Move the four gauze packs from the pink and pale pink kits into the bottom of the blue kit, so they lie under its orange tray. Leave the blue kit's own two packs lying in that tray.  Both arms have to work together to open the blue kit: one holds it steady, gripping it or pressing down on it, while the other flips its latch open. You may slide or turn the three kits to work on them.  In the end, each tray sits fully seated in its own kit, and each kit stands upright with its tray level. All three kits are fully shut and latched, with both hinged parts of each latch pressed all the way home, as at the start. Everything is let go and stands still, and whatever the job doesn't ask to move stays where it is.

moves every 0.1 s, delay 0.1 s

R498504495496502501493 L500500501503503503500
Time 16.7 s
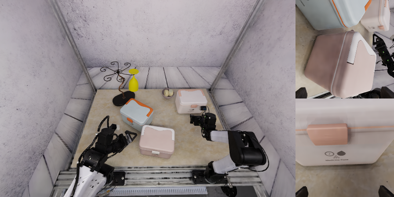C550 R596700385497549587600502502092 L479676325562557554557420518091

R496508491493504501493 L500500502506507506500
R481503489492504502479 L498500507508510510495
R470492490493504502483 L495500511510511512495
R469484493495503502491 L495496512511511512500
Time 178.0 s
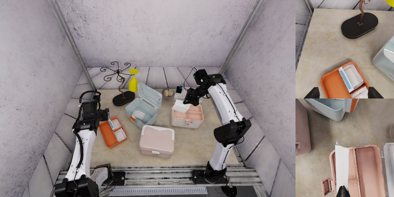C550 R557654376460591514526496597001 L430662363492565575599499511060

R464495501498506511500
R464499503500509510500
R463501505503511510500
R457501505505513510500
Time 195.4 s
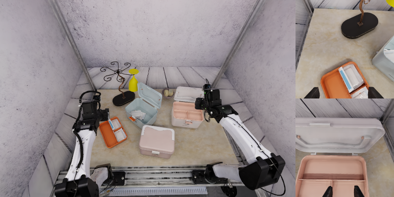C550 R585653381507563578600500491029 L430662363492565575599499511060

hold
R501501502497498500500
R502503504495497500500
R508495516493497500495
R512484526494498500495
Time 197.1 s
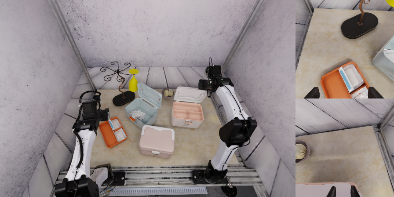C550 R597651416509572568599500487021 L430662363492565575599499511060

R497507493501498500500
R496509484
R494513468497499500500
R493518459495499500500
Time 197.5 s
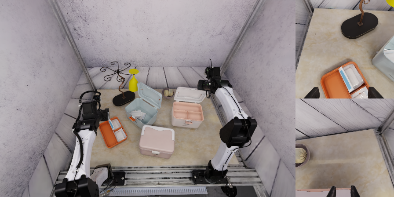C550 R597651414508569572599501487021 L430662363492565575599499511060

R491523454494500500500
R489527453493501500500
R488522462495501500500
R484514468
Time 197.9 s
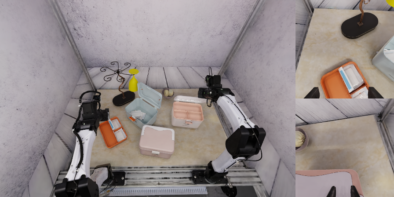C550 R595662397508576565599501487021 L430662363492565575599499511060

R481507471
R481503475504501499500
R481505478505501500500
R482508480506502500500
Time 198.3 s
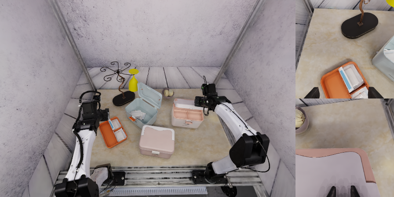C550 R589667389508577564599500488021 L430662363492565575599499511060

R484511481506502500500
R482513482506501500500
R482513484506502500500
R483512486506502500500
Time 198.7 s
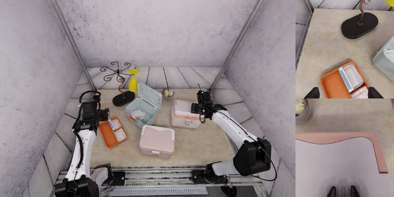C550 R583677380508577563599500488021 L430662363492565575599499511060

R483511485506502500500
R484510485506502500500
R486507486505502500500
R488511485501501499500
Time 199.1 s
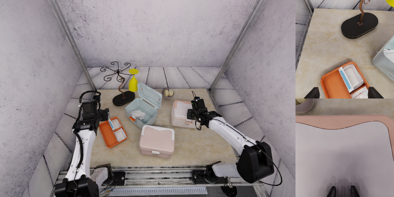C550 R578681375508575566599500487021 L430662363492565575599499511060

R493509480498500499510
R495507473496500499510
R494495460497499499531
R492484450498500499525
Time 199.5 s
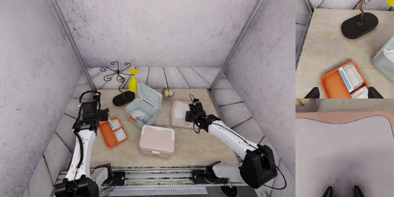C550 R575681370508574567599501487042 L430662363492565575599499511060

R495485458508501498518
R501489472517504498506
R506505482520505496505
R504506492522505497500
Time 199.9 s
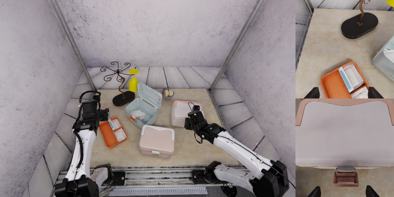C550 R573681356508568573599500490060 L430662363492565575599499511060

R502498500522504498500
R500491504519503500500
R500487505515503501500
R500489504512502501500
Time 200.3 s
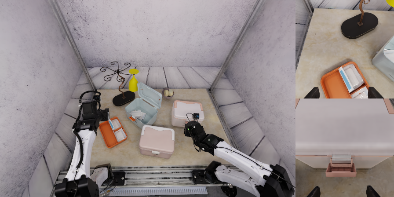C550 R574685354510558581599499489061 L430662363492565575599499511060

R500493501509501500500
R500496499508501499500
R499496499507500499500
R500495500507500500500
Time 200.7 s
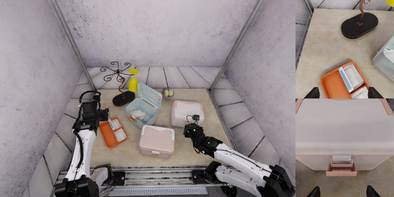C550 R573687353510555583599498489061 L430662363492565575599499511060

R501493501506501500500
R500491502506501500500
R500490502505501500500
R500491502505501500500
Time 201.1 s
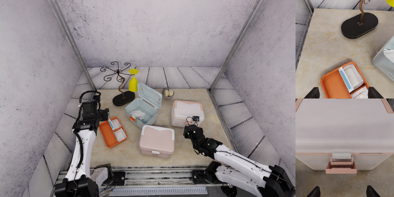C550 R574687353510554584599499489061 L430662363492565575599499511060

R500492502504500500500
R500492502504500500500
R500493502503500500500
R500495501
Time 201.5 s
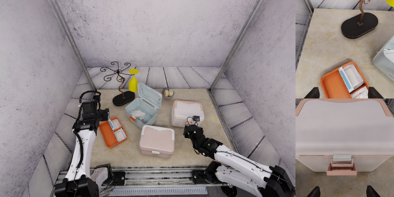C550 R574685354510552585599500489061 L430662363492565575599499511060

R500498500
hold
hold
hold
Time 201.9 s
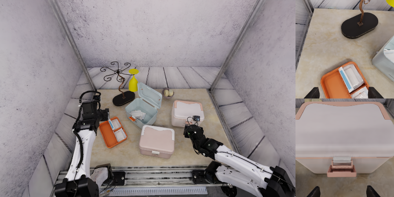C550 R574685354510551585599499489061 L430662363492565575599499511060

hold
R498493505506501501500
R497486509512501503500
R496487510519501503500
R497489510524501503500
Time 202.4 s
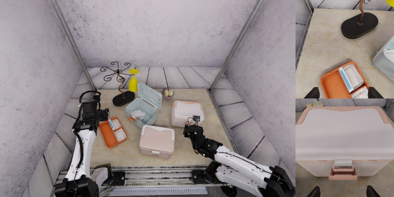C550 R573684355510544589599501489061 L430662363492565575599499511060

R496492509527500503500
R494489510530500503500
R495494515524499502500
R496498519517498501500
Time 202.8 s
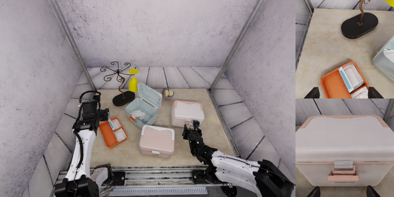C550 R573690356509527596600499491061 L430662363492565575599499511060

R499494521511499502500
R499492521508499503500
R498492516506498503500
R497497514503498502500
